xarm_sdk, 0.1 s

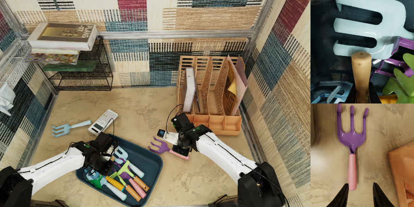R 283 -168 103, 34 12 -93, 88 -40 27, 39. L 210 170 38, 14 -8 -99, -52 -85 -1, 16. Camera -115 -55 899, 63 -1 -78, -3 -100 -1
right.set_servo_cartesian([283.3, -168.2, 103.4, 163.9, -13.9, 69.3])
right.set_gripper_position(356)
left.set_servo_cartesian([209.6, 169.7, 37.8, -179.7, -9.0, -31.4])
left.set_gripper_position(145)

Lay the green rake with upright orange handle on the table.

right.set_servo_cartesian([283.3, -168.2, 103.3, 163.9, -13.9, 69.3])
right.set_gripper_position(365)
left.set_servo_cartesian([208.1, 168.8, 67.7, -179.9, -8.4, -31.8])
left.set_gripper_position(0)
